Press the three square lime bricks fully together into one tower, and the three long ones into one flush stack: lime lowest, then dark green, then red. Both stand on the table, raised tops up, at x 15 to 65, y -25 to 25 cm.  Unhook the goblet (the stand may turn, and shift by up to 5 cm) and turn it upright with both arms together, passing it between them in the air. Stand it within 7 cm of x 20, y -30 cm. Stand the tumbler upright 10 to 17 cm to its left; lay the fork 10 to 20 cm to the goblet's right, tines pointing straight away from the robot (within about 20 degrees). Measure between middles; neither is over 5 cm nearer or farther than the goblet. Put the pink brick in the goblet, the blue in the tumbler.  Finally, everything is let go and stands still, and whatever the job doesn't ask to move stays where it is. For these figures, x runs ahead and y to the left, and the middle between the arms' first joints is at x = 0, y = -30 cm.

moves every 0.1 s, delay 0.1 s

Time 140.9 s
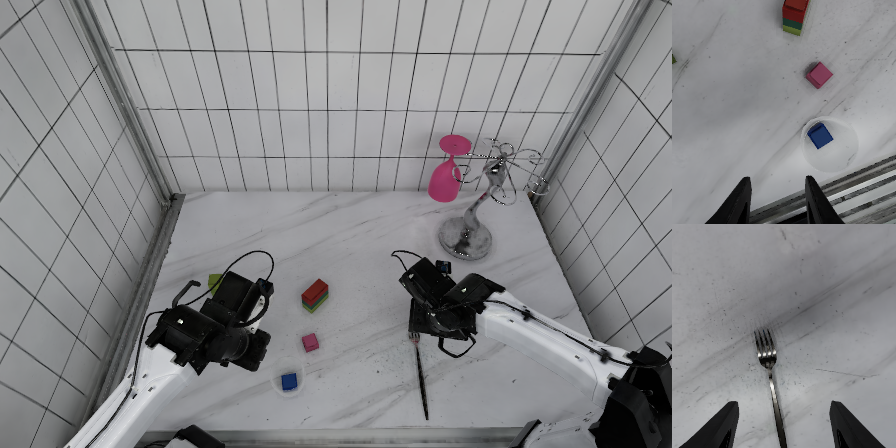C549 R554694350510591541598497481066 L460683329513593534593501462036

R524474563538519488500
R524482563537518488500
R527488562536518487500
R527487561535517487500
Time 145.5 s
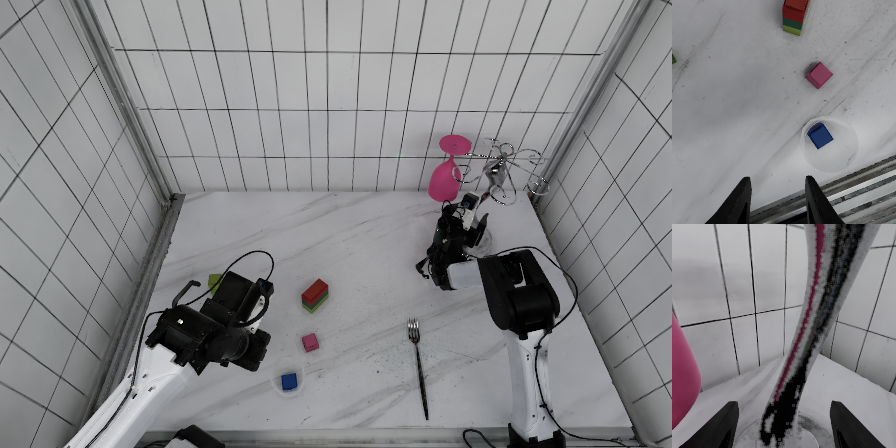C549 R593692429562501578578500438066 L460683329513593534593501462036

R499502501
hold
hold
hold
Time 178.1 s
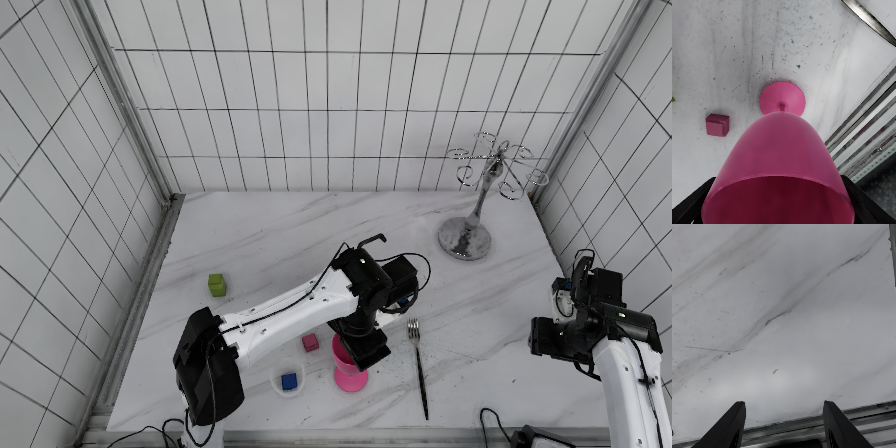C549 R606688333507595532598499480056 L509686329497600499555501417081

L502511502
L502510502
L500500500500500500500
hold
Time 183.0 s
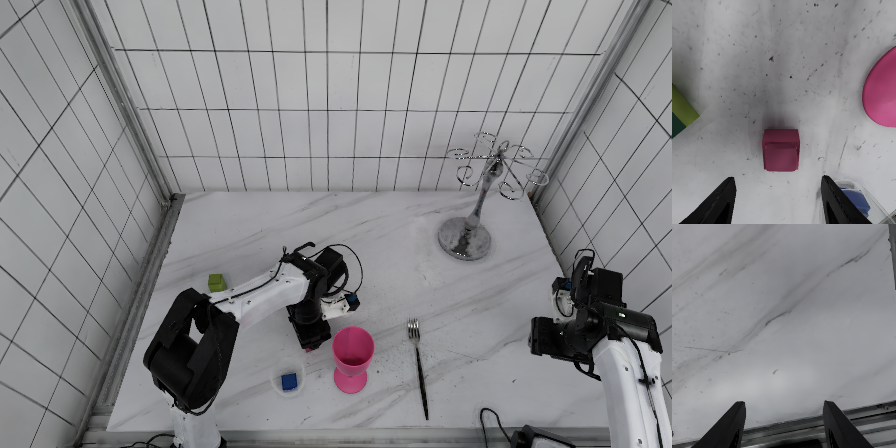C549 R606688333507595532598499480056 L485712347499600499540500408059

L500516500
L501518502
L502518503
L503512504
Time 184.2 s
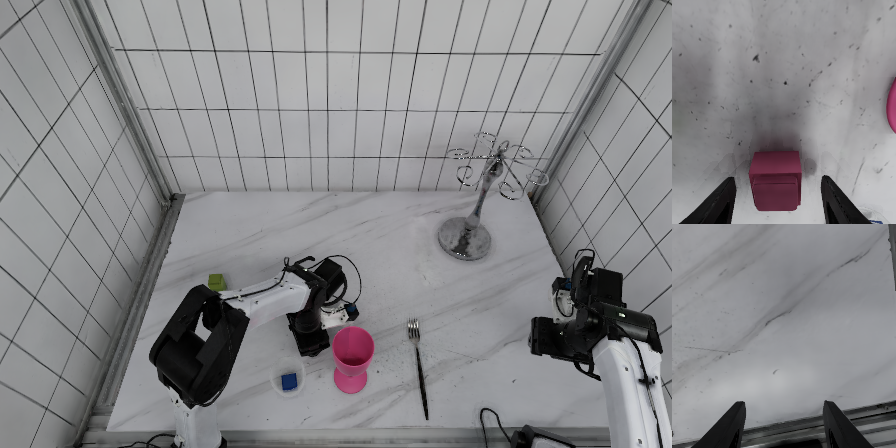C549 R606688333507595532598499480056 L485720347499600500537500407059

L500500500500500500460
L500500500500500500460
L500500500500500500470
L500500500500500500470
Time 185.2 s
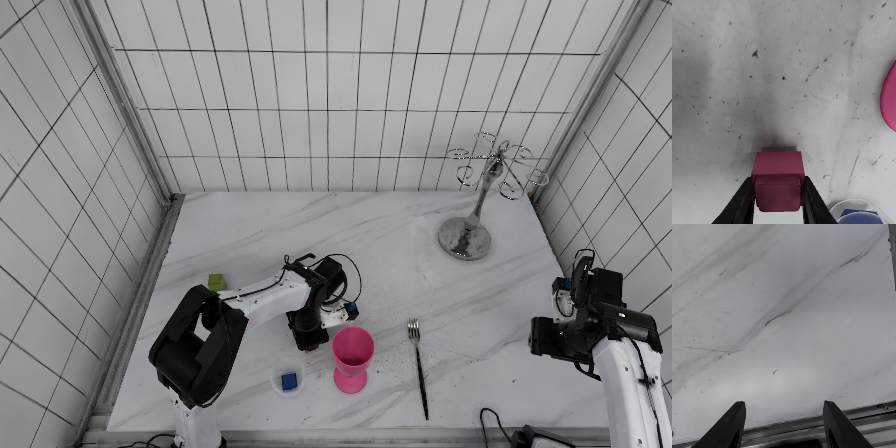C549 R606688333507595532598499480056 L485717347499600499537500407031

L489407507510499493490
L482409506508499494490
L479414503506499495490
L483421499504499496490
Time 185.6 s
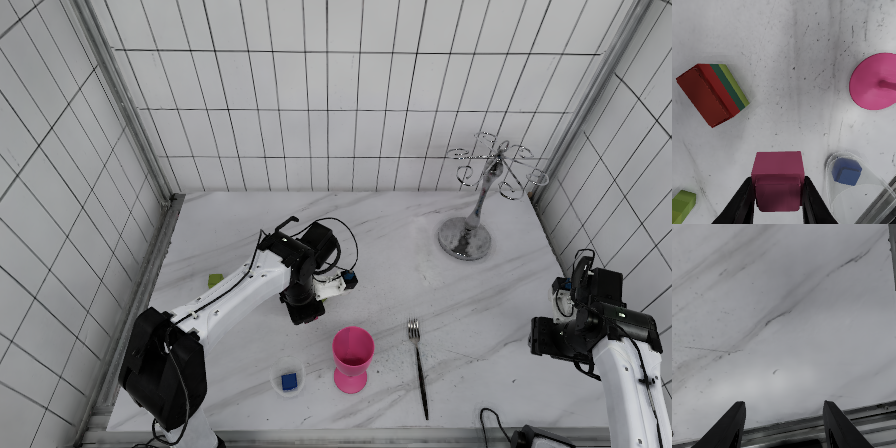C549 R606688333507595532598499480056 L484690353507599512538509408031

L488425494504500496490
L512452473499500498490
L533479455494500500490
L549502442490499502490
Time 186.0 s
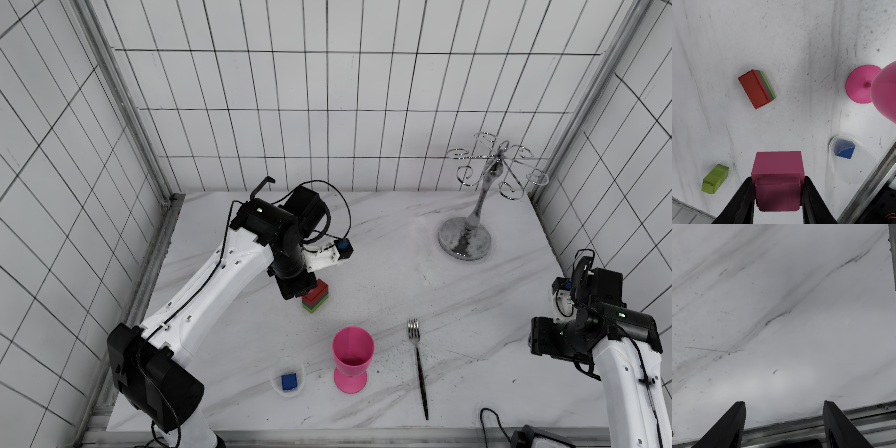C549 R606688333507595532598499480056 L486669351511598517537512408031

L555509442490495503490
L546510456492491503490
L540507466493489502490
L527501478496490501490
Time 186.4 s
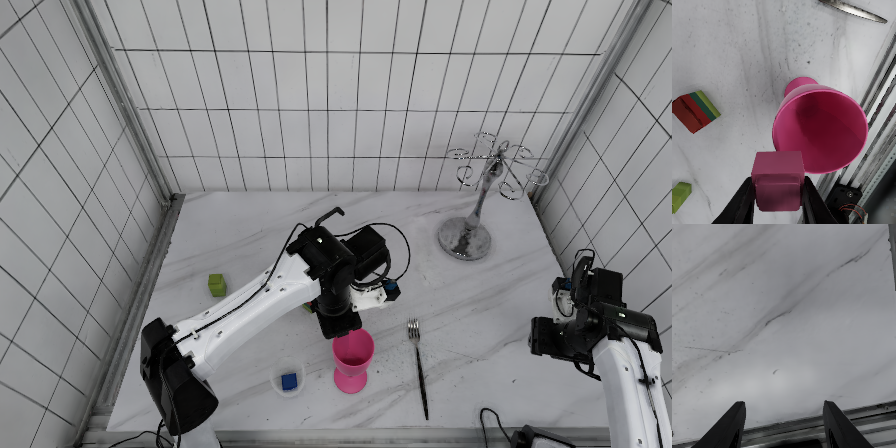C549 R606688333507595532598499480056 L505675332506600506532504405031

L517497486498490499490
L507495493499492499490
L502494497499494499490
L500494500500495499490
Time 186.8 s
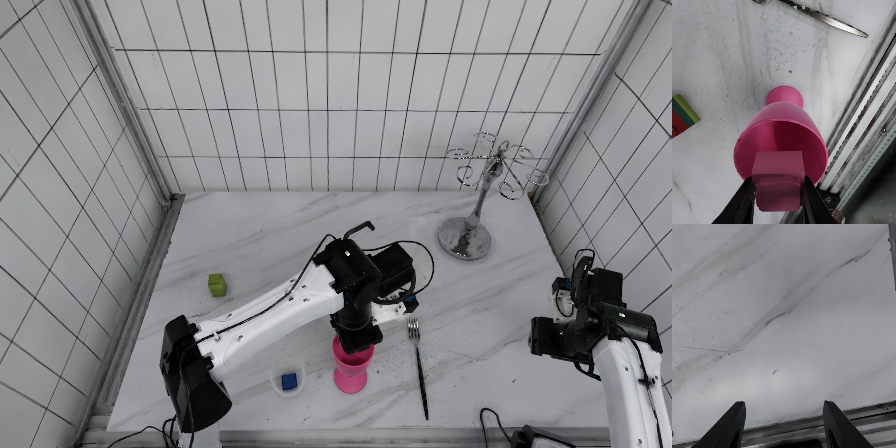C549 R606688333507595532598499480056 L509675329505600505537502407031

L500494501500496499490
L500494500500497499490
L500494500500497499490
L500495500
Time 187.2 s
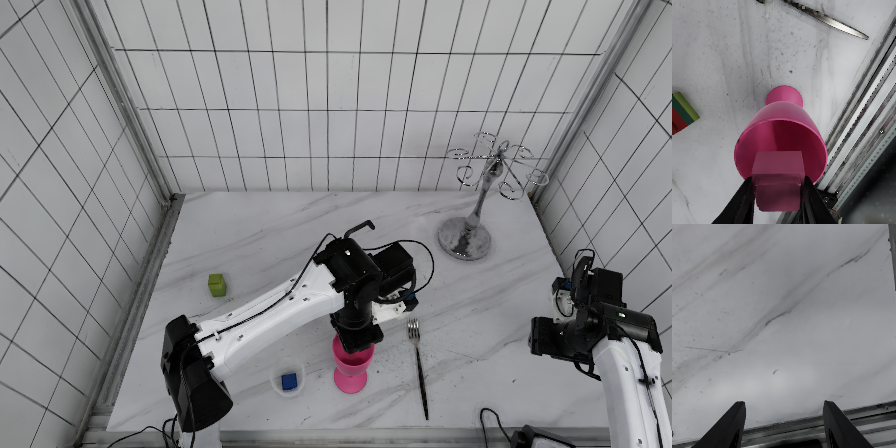C549 R606688333507595532598499480056 L509675329506600505539502408031

L500497500
hold
hold
hold
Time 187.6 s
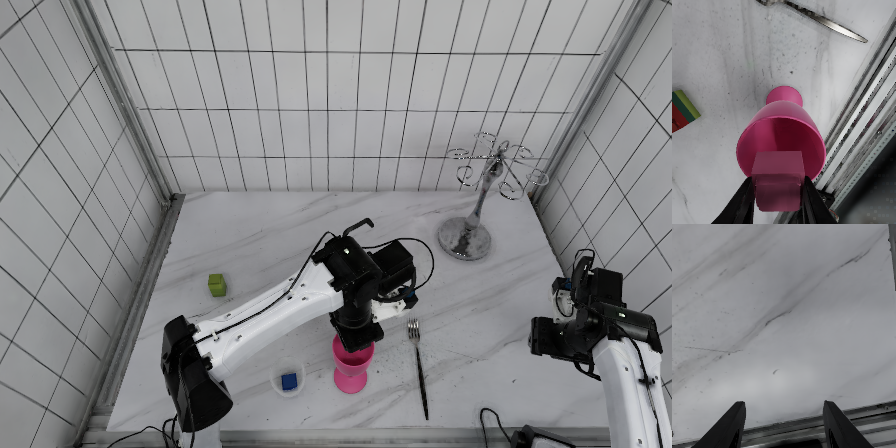C549 R606688333507595532598499480056 L509674329506600505540502408031

hold
L500504500
L500508500499500501490
L499517500497500504490
L499526499495500507490
L500531499495500506490
L500531499497500504490
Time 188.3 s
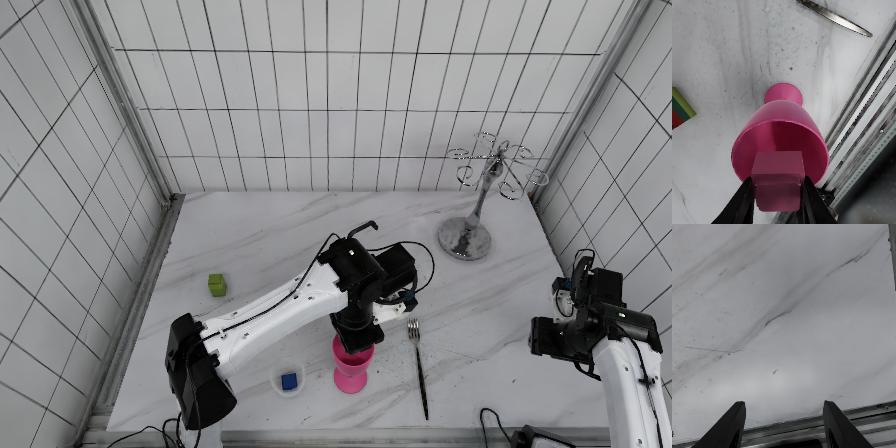C549 R606688333507595532598499480056 L509678329502600502540501408031

L501527500
L502524500
L503520501
L503517501
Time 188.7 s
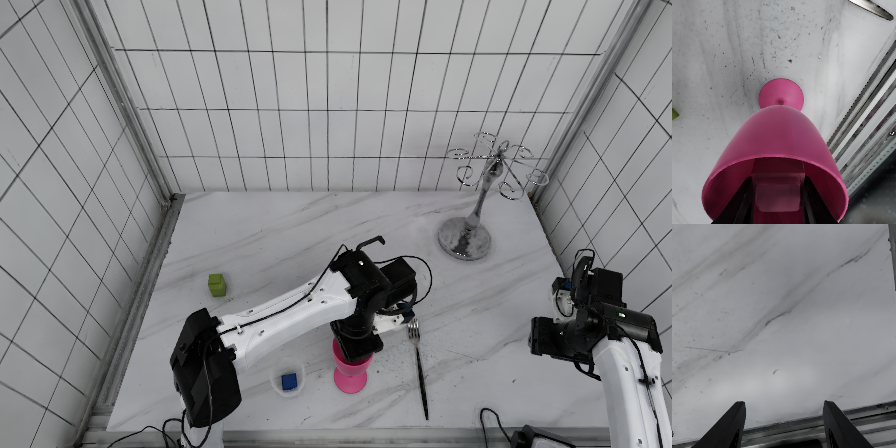C549 R606688333507595532598499480056 L508688328497600499540500408031

L504510502501500497490
L503506501501500497490
L502502501
L500502499
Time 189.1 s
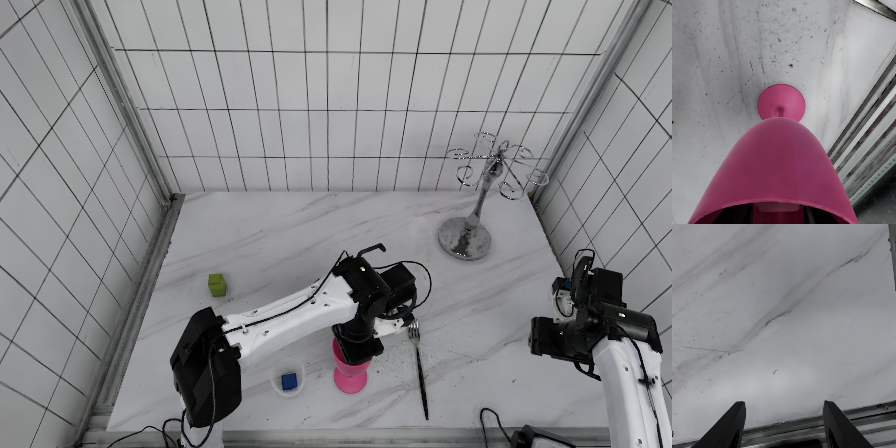C549 R606688333507595532598499480056 L509690329498600500540501408031

hold
L499501498
L499501498
hold
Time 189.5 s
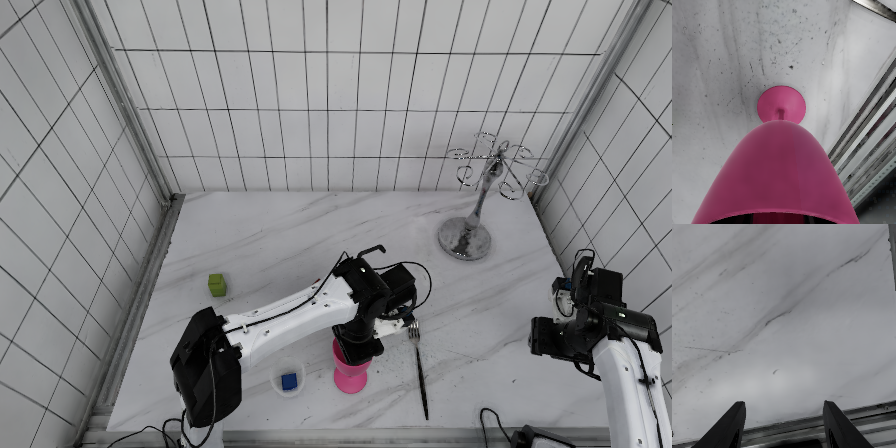C549 R606688333507595532598499480056 L509691329498600500540501408031

L500498499
L500497499
L500497500
L500498500
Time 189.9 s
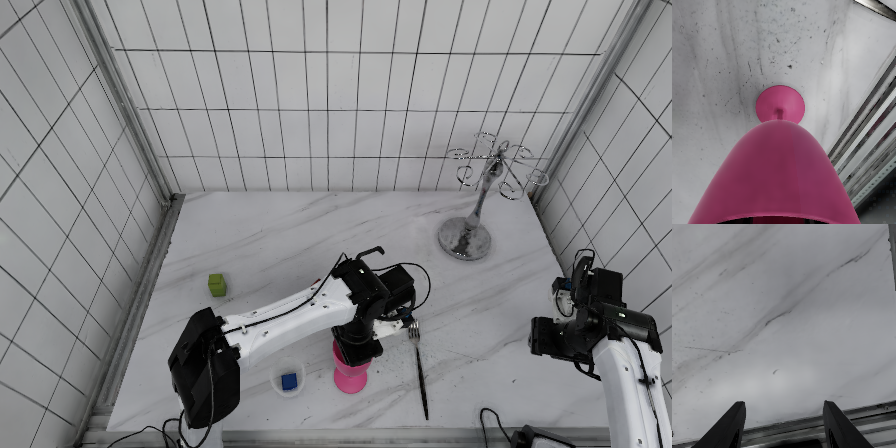C549 R606688333507595532598499480056 L509691329499600500540500408031

hold
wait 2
L500500500500501500514
L500500500500501500505
hold
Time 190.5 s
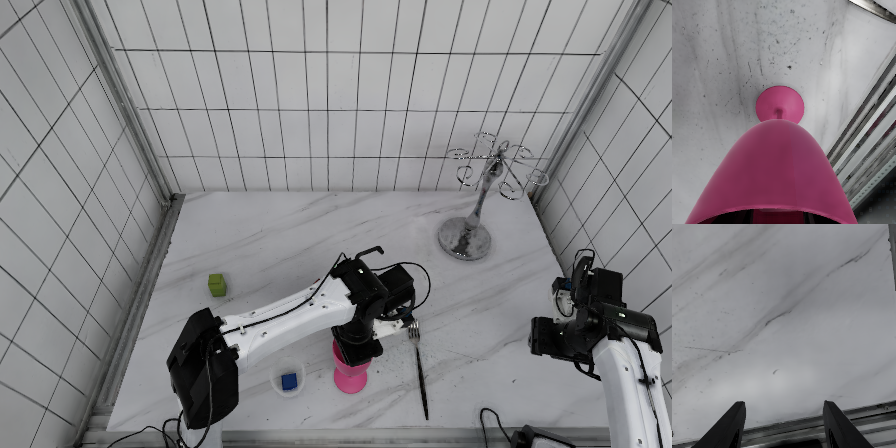C549 R606688333507595532598499480056 L509690329500600500540500408038

L499503500
L499503500
L499503500
L500503500
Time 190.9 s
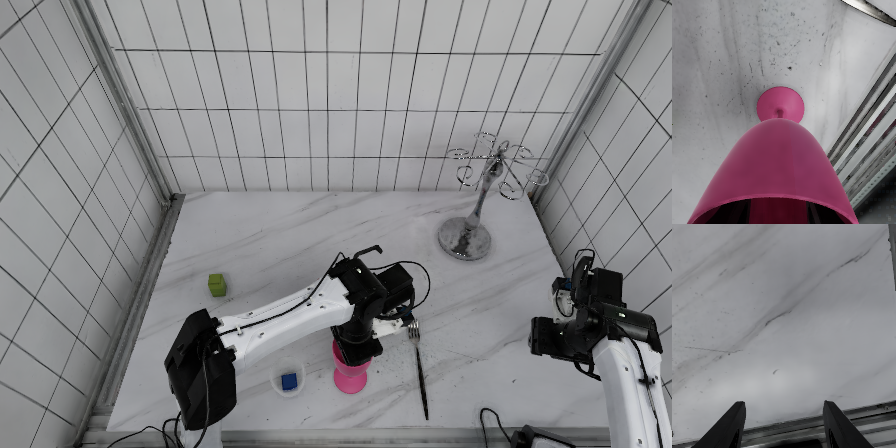C549 R606688333507595532598499480056 L509690329500600500540500408036

L500503500
L500503500
L500498500500500501500
L500493500501500500500
L500481500502500498500
L500470500503500497500
L498458501504499494500
L494451500505498493500
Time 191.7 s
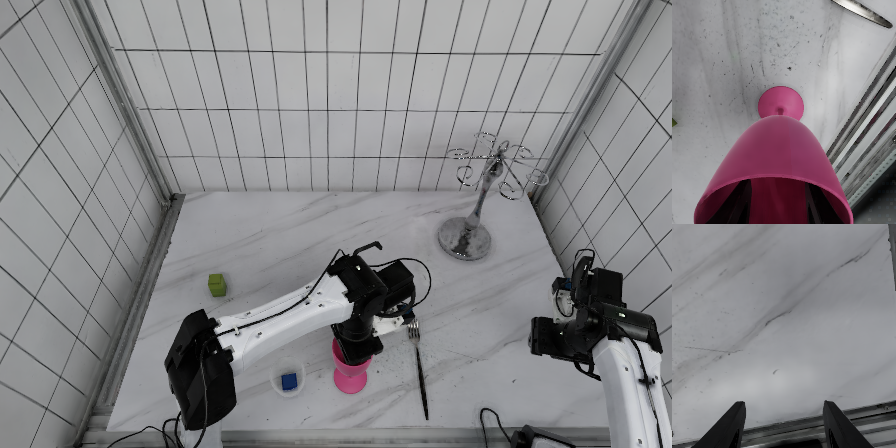C549 R606688333507595532598499480056 L510686329502600502540501408036

L477448497505492493500
L463447497505487492500
L441456497505478492524
L427467497504472493524
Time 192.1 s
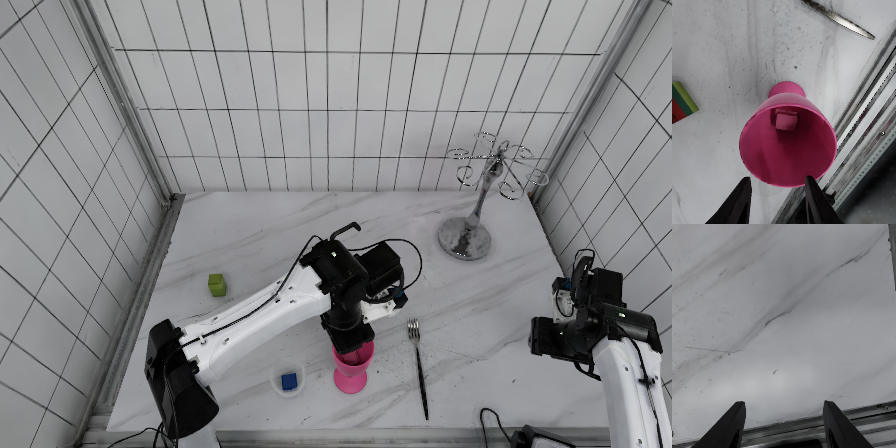C549 R606688333507595532598499480056 L501671330510599508548502412046

L420489496504468495513
L422503498505468495500
L427516501507469495500
L431520508510470495500
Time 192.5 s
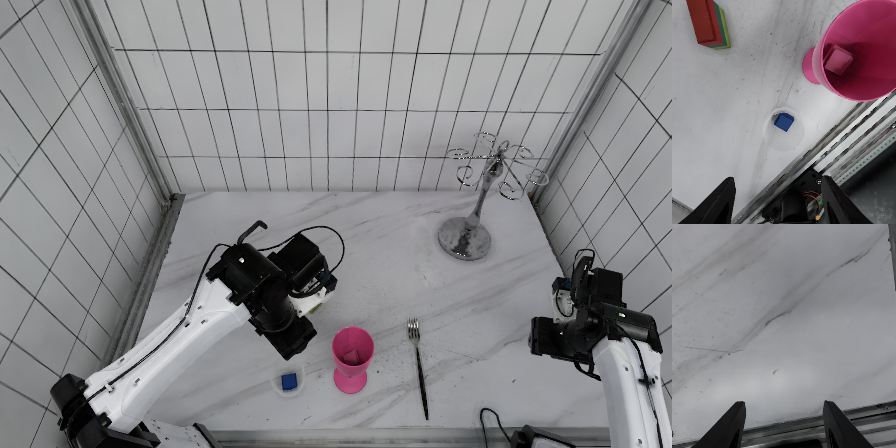C549 R606688333507595532598499480056 L476671327510599512572501430059

L433522512511472495500
L434522515512473496500
L435522516512476496500
L437521516511479496500
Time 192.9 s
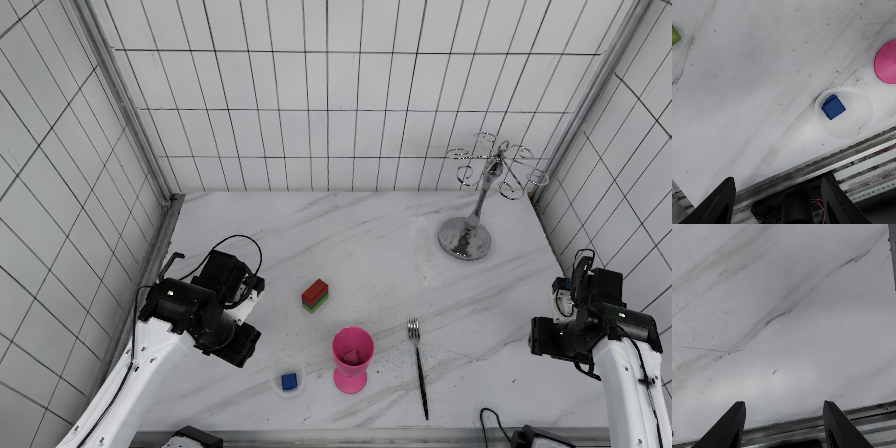C549 R606688333507595532598499480056 L447682328506598521594502466059

L447517515510484496500
L456513515510489497500
L472506514510496498500
L481501513510499499500
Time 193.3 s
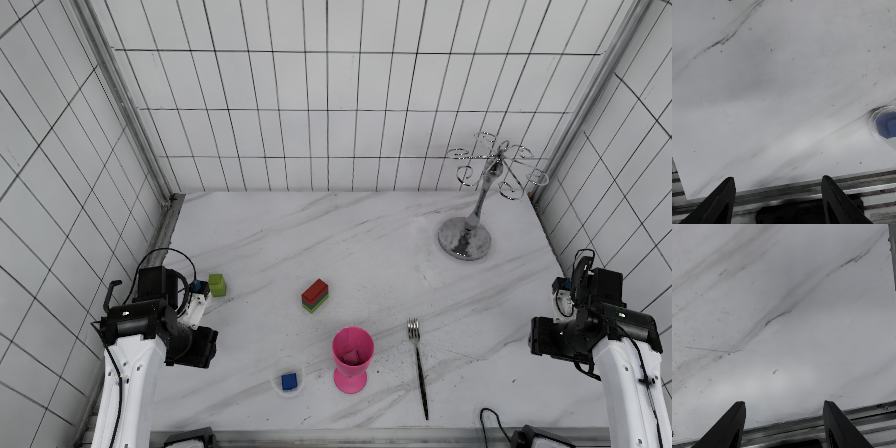C549 R606688333507595532598499480056 L431688328504597525599500487059

L491497512508502500500
L497496510506503500500
L500495508505503501500
L500496506504501500500
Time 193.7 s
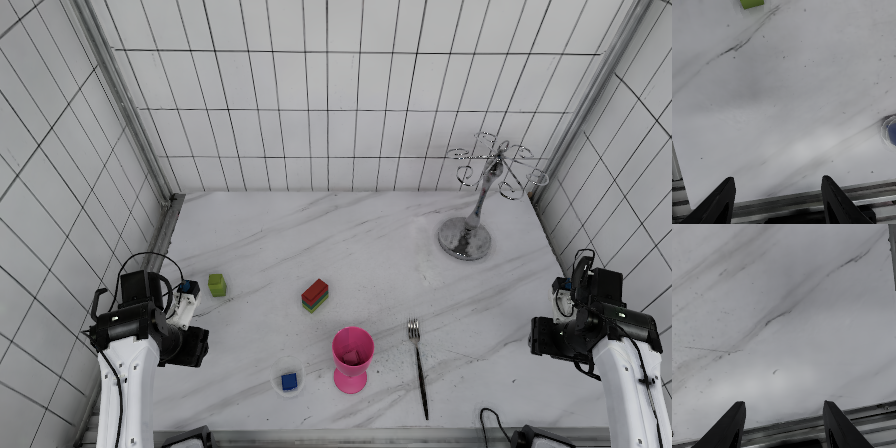C549 R606688333507595532598499480056 L428689330505595529599499487059

L500496506504501500500
L500496506504500500500
L500497505503500501500
L499497503
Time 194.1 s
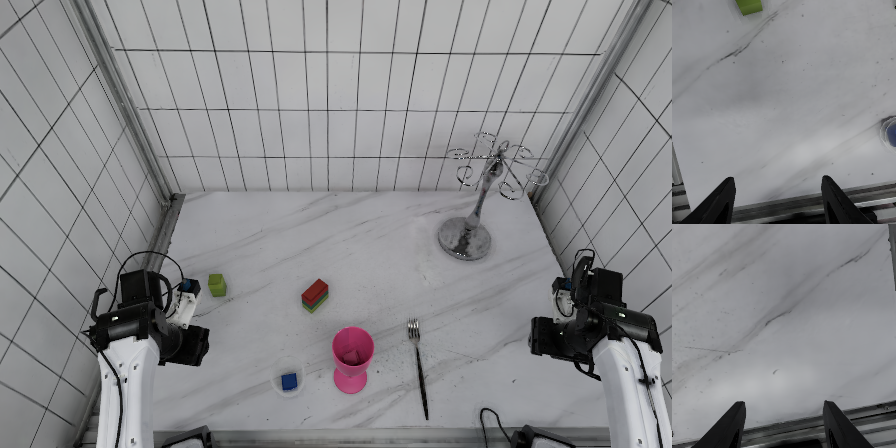C549 R606688333507595532598499480056 L428689331505595531599499486059

L500498501
hold
hold
hold
